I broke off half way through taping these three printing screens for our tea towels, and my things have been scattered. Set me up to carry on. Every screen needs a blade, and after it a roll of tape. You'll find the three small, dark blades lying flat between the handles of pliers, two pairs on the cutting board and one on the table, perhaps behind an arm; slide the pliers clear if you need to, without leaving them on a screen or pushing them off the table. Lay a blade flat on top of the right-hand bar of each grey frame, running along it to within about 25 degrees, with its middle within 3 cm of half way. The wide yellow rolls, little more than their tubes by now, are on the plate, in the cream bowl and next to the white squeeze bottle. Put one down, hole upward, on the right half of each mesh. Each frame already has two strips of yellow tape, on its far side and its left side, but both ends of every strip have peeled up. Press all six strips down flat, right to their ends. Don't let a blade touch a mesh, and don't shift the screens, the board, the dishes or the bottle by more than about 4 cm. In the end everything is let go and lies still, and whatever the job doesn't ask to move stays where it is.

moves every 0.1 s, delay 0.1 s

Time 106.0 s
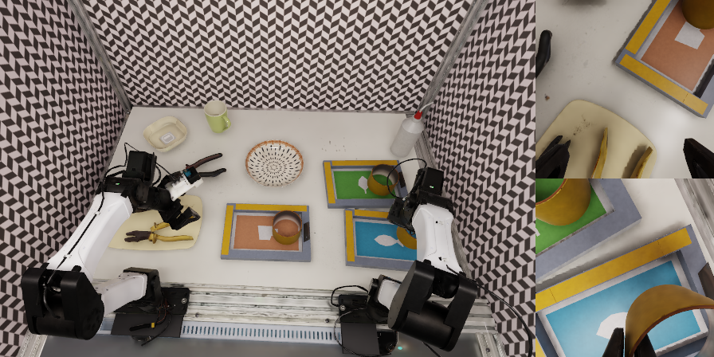C557 R596705356516593532590500457007 L445700364548582533556501417087

R502498500
hold
hold
hold
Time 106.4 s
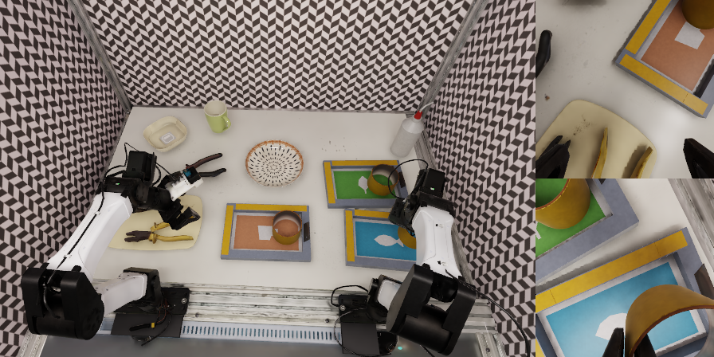C557 R597705356517593534590500456007 L445700364548582533556501417087

R500508499
R498515499
R498521499
R498520502
R500518504
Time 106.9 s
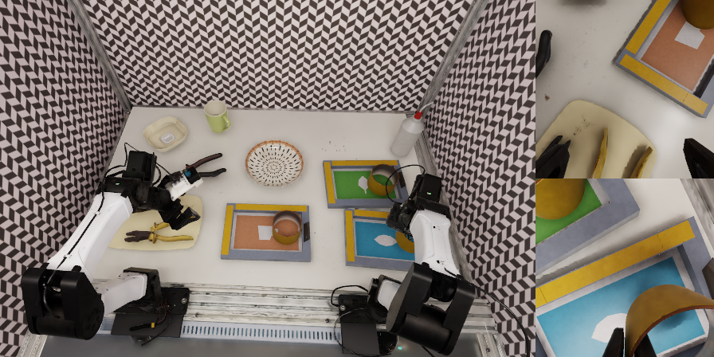C557 R596711355516593533590500456007 L445700364548582533556501417087

R501518505
R500516505
R500512505
R500509505
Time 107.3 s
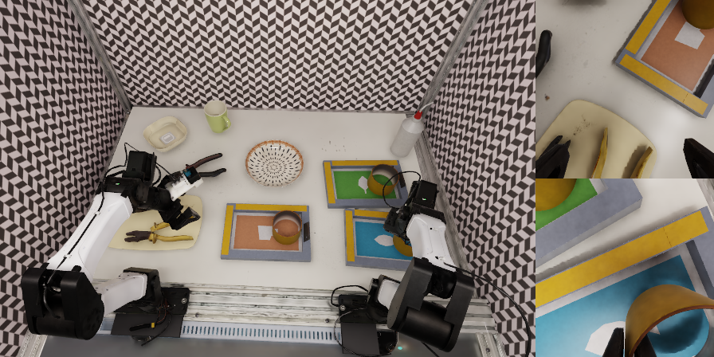C557 R596716355517593533590499457007 L445700364548582533556501417087

R500508504
R500507503
R499506502
R499503502499501500514
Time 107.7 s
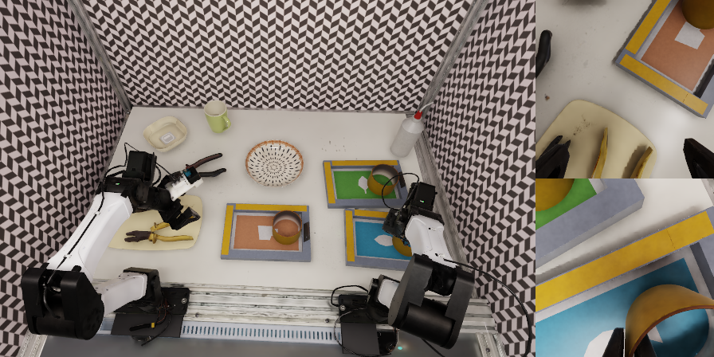C557 R597717355517592534590499457007 L445700364548582533556501417087

R499502501499501501509
R498501500498501501521
R498501500498501501514
R498492500499500501509
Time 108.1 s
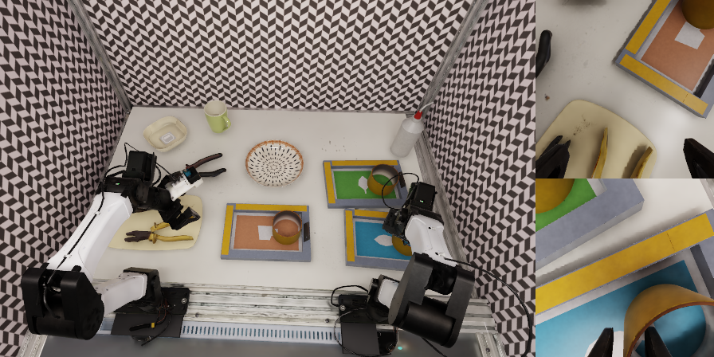C557 R597717356517592534590499456027 L445700364548582533556501417087

R499482500
R499474501
R499468501
R498470498
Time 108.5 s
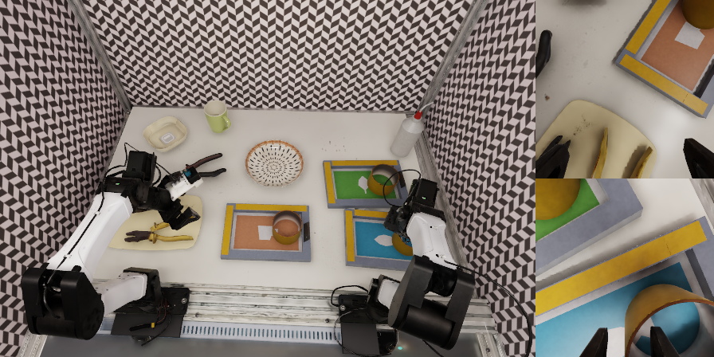C557 R597712357518592536590499456031 L445700364548582533556501417087

R497472495497500501500
R493472492496500502505
R490469491497501502505
R479471485497500501529
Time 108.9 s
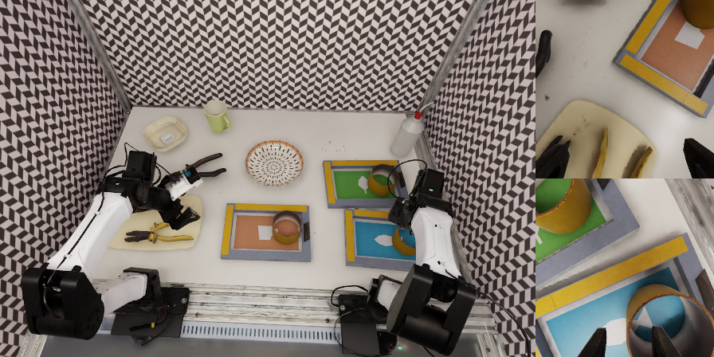C557 R597703357518592536590500457036 L445700364548582533556501417087

R470475480497501501526
R468481477496502501514
R480488480496504501500
R486490482496505501526
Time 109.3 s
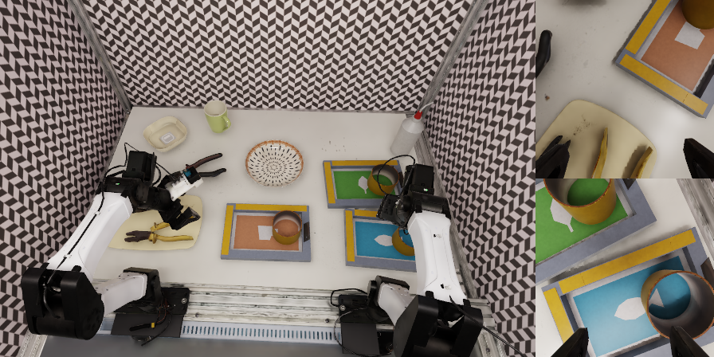C557 R588696355516591537592500460061 L445700364548582533556501417087

R488491484496505501526
R486488487498504500514
R488488488499504500500
R492490489499504500500
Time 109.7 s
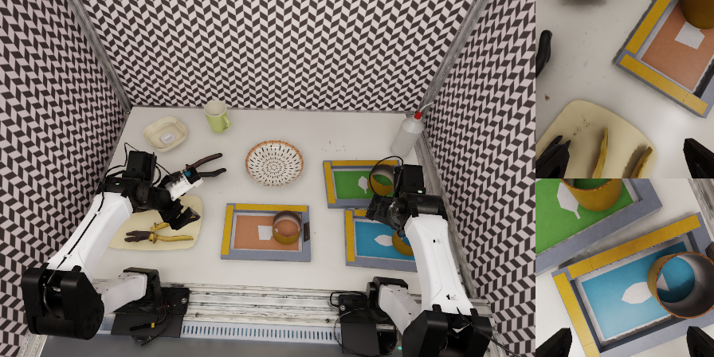C557 R583694352516592535591499459087 L445700364548582533556501417087

R494491490498504500500
R495491491498504500500
R494491492499503499500
R494491492
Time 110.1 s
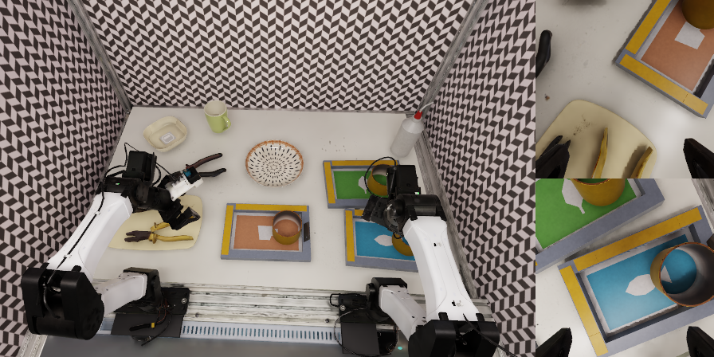C557 R580693350516593534591499458087 L445700364548582533556501417087

R496492493
R499493495500503500500
R501494496
R502495496
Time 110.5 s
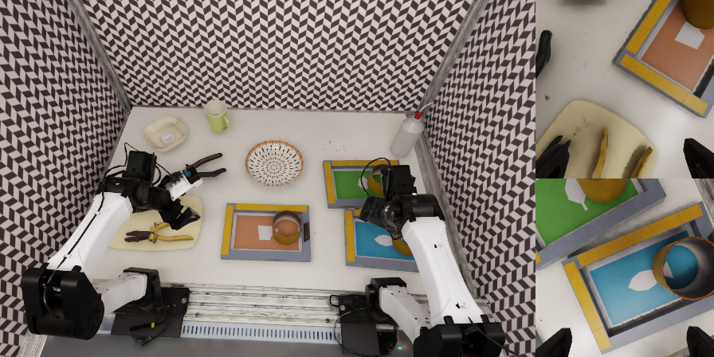C557 R578692349517593534591499458087 L445700364548582533556501417087

R501495496
R501495497
R501496497
R501497499
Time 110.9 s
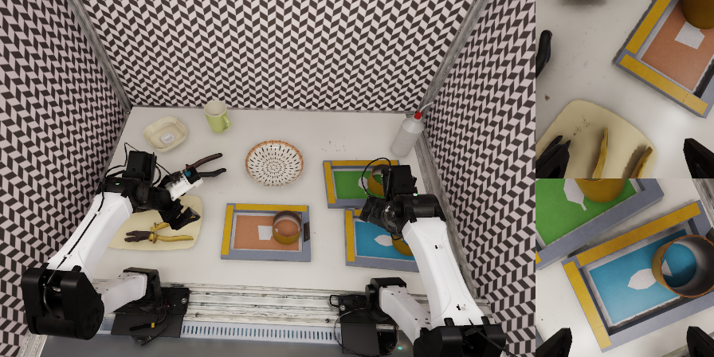C557 R579691348517593534590499457087 L445700364548582533556501417087

hold
hold
hold
hold
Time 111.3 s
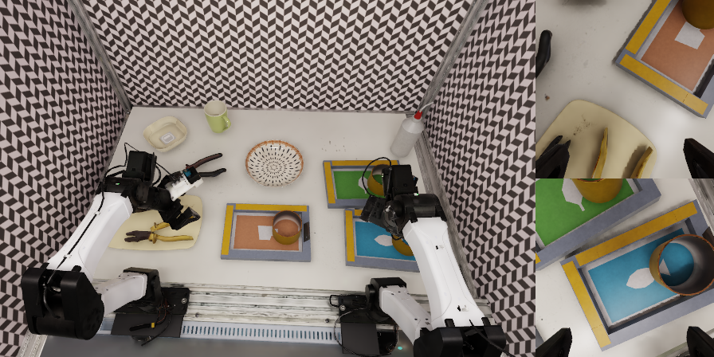C557 R579690348517593533590499456087 L445700364548582533556501417087

hold
hold
hold
hold
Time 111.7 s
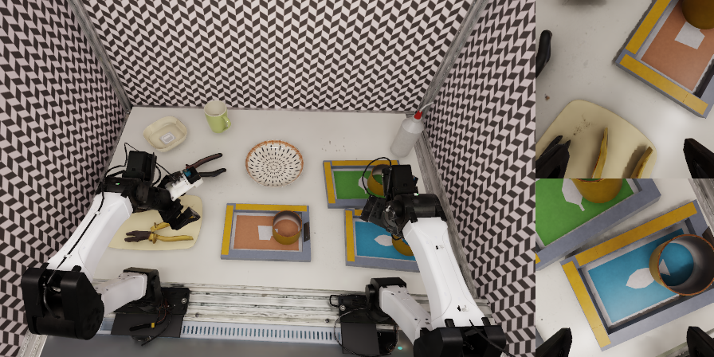C557 R579690348517593533590499456087 L445700364548582533556501417087

hold
hold
hold
hold
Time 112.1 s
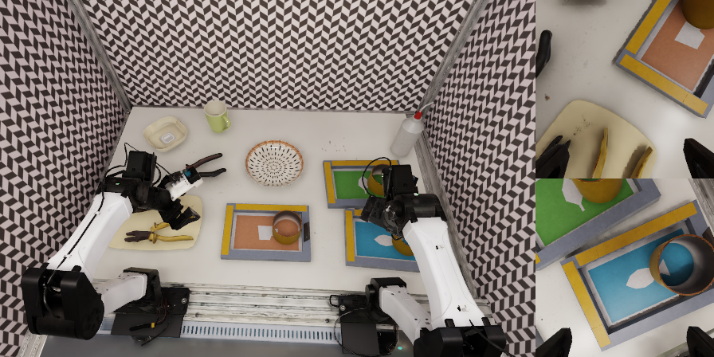C557 R579690348517593533590499456087 L445700364548582533556501417087

hold
hold
hold
hold
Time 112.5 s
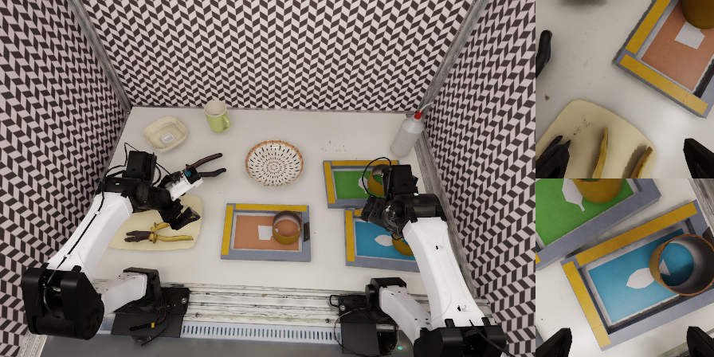C557 R579690348517593533590499456087 L445700364548582533556501417087

done
